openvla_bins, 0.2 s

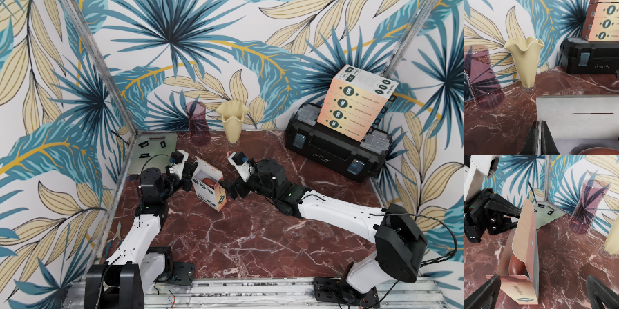R -8 66 776, -75 -23 62, 59 -64 49, 89. L -136 39 820, 59 -54 61, 81 46 -37, 2. Camera 883, 0 -61 -79

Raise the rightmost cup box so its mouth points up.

122 127 135 128 128 128 255 128 128 128 128 128 128 0
